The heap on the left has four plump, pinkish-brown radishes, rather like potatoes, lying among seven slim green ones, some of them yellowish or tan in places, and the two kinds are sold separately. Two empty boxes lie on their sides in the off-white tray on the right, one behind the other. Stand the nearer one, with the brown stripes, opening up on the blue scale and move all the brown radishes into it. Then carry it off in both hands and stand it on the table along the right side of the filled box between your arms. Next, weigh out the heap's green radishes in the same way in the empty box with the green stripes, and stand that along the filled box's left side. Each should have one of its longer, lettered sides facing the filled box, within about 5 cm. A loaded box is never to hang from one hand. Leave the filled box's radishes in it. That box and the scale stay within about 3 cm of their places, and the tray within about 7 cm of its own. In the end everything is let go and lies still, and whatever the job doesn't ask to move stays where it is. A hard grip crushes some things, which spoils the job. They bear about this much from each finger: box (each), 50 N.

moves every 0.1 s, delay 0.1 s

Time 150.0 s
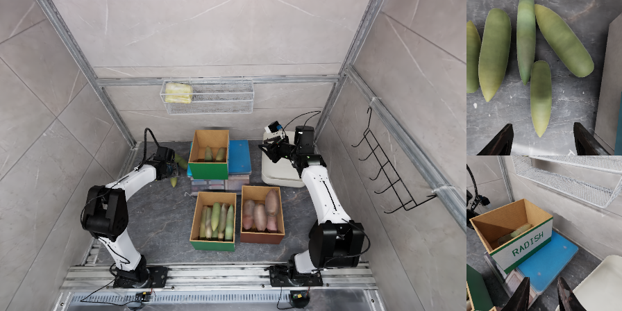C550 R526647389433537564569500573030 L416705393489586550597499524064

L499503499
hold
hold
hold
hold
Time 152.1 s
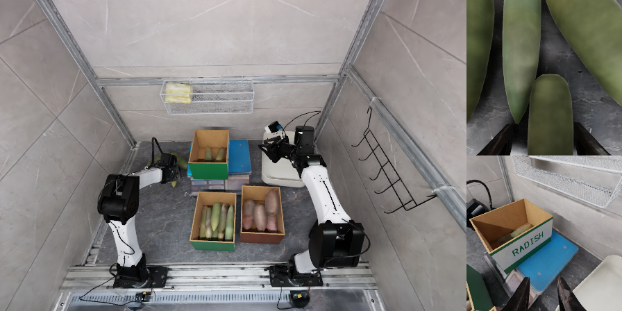C550 R526647389433537564569500573030 L412725401488586549597499525064

L502497502
L501498502
L501498502
hold
hold
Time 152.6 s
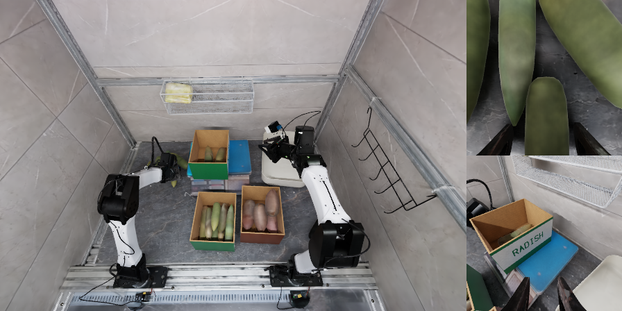C550 R526647389433537564569500573030 L412724402489586550597499523064

hold
L500501498
L500501498
hold
hold
L500501500500500500460
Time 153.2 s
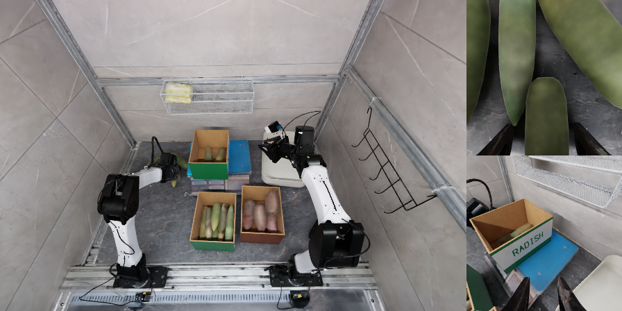C550 R526647389433537564569500573030 L412725402489586549597499523064

L500500500500500500460
L500500500500500500460
L498501499500499500464
L498501499500499500464
L498501499500499500464
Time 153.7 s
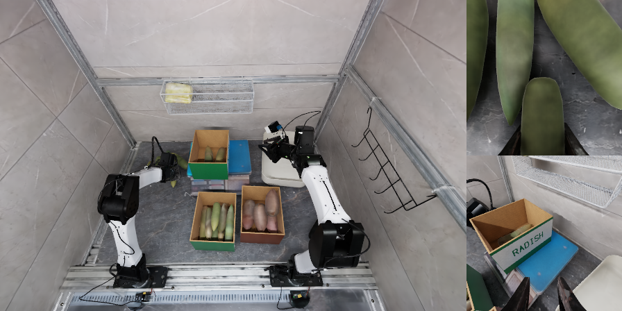C550 R526647389433537564569500573030 L413725402490586549597498523037

L499488497501500500490
L500476494501502501490
L500455491503504501490
L500435489505506500490
L499417495509509500490
L499410500511511499490
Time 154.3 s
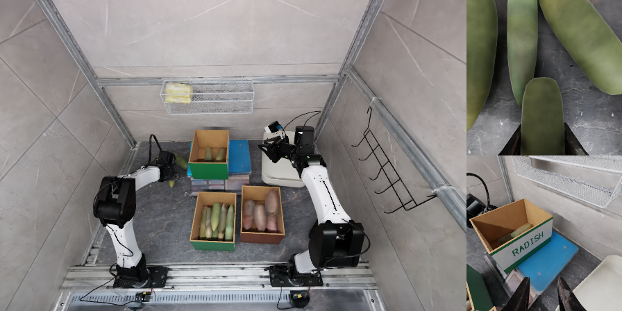C550 R526647389433537564569500573030 L412714398491586549598499519037

L497411503511513500490
L498414503511514500490
L499416501510515500490
L500415500511516500490
L500413499511516499490
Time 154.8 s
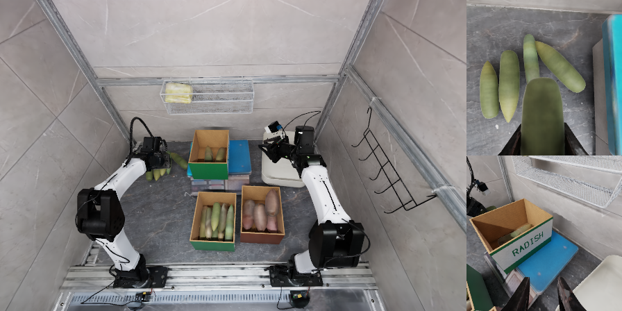C550 R526647389433537564569500573030 L410689400497581558600499508037

L500412497512516499490
L501414496512516499490
L502417495511516500490
L504430494510515500490
L505443493508513499490
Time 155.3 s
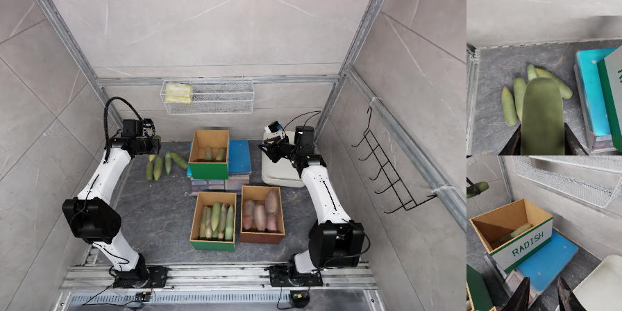C550 R526647389433537564569500573030 L407662403505575566600499493037

L506467493504510499490
L506482494502507499490
L506489497502505499490
L505492500503504499490
L505490502504503498490
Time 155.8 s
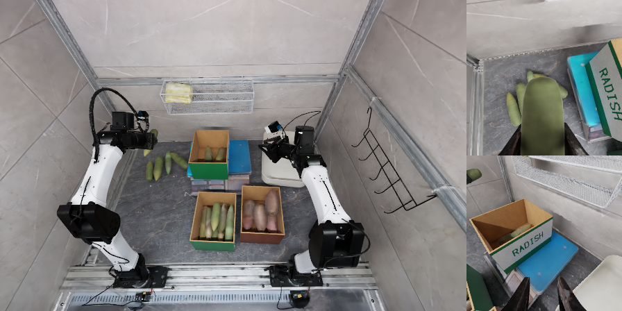C550 R526647389433537564569500573030 L408653400510574567599500485037

L504488503505503498490
L503489503505502498490
L502489503505501499490
L501490503504500500490
L500491501503500500490
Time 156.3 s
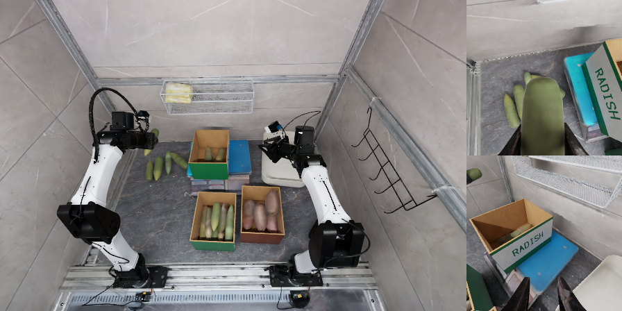C550 R526647389433537564569500573030 L409652401513573568599499483037

L500493500
L500493499
L500494499
L500495499
L500496499
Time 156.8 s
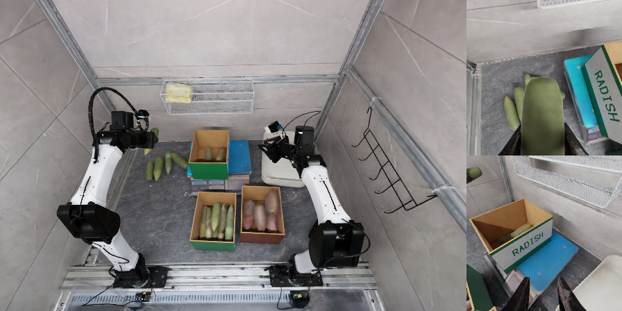C550 R526647389433537564569500573030 L409651401513572569599499483037

L500496499
L500497499
L500497498
L500499498
hold
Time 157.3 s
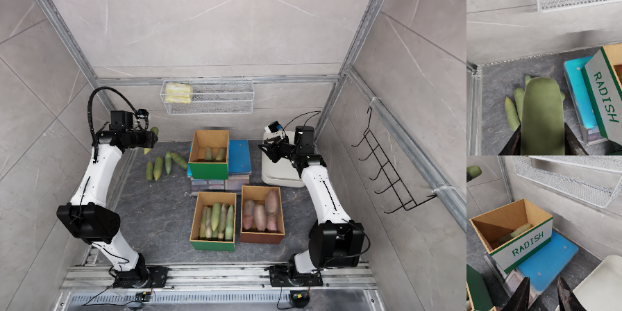C550 R526647389433537564569500573030 L409650402513571569599499483037

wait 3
L500502499
L500502499
L511502500500500498490
L522503501499500497490
L537504503499500494490
L549505506499499492490
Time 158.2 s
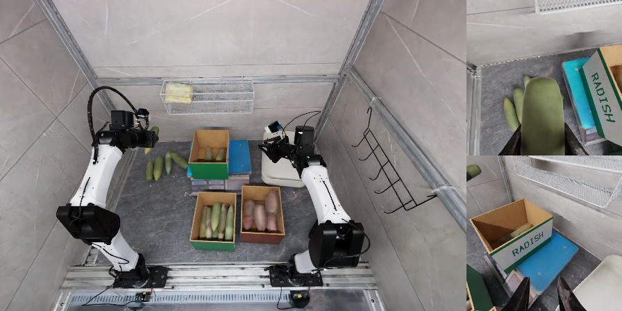C550 R526647389433537564569500573030 L413650401515571569598497482037

L559506509499498490490
L563507512499497489490
L565509516499496488490
L566514519498495488490
L566517520497495488490
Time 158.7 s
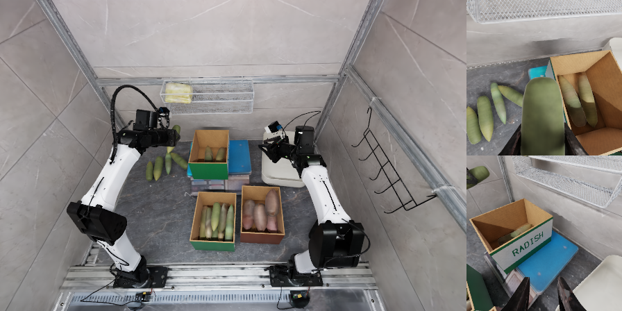C550 R526647389433537564569500573030 L440648401526567569596485478037

L566518520496494488490
L566516520497494488490
L566515519497494488490
L560521519496495489490
L554527520495495491490
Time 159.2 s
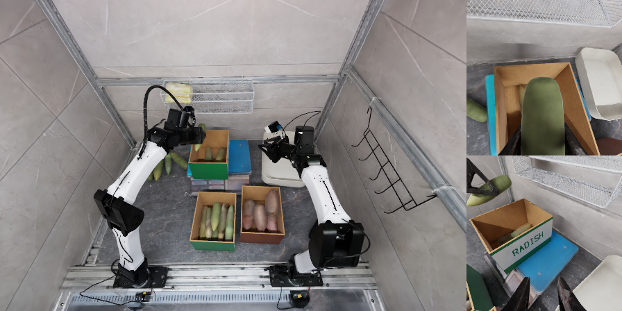C550 R526647389433537564569500573030 L465649405535564568594472478037

L535542523491495495490
L521553525489496499490
L509562519486497502490
L504567511484499503490
L503567504483501502490
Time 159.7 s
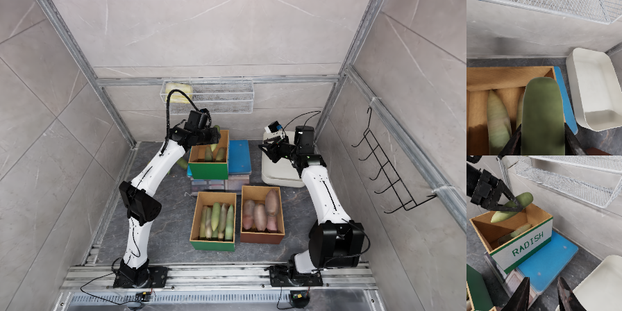C550 R526647389433537564569500573030 L478659411538567564592465482037

L504565500483502501490
L508567499483502501490
L511571499482502501490
L511568499483502502490
L510562499484502502490
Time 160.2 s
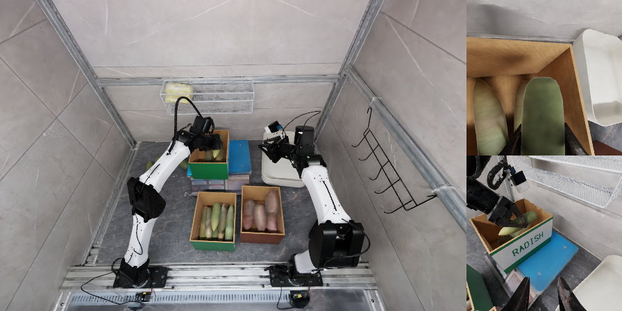C550 R526647389433537564569500573030 L480676411539576552592463485037

L507544498488501501490
L505529499492500500490
L503521498494500500490
L502520499495499501490
L501520499495499501490
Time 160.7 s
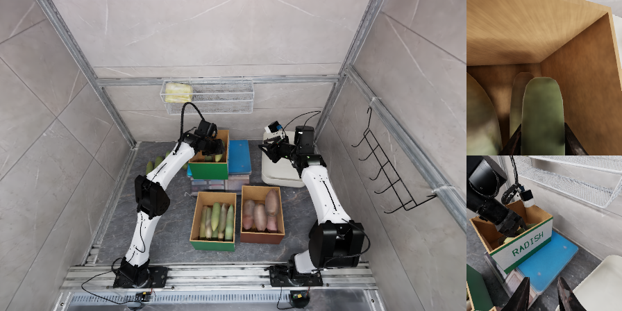C550 R526647389433537564569500573030 L481682411540579547592462486037

L501520500495499501490
L501519500495500501490
L501518499496500501490
L500512498497500501490
L499504498
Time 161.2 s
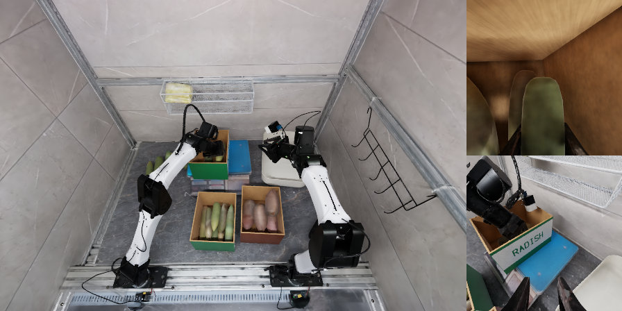C550 R526647389433537564569500573030 L482687411539581544592462488037

L499501499
L499502499499500501514
L499501499499500501511
L500501499500500500510
hold
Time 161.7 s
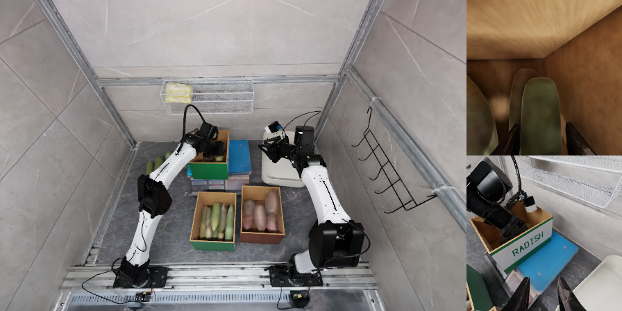C550 R526647389433537564569500573030 L482687411539581544592462488048

hold
hold
L497487499503499500500
L495476497505499500500
L491457494509498500500
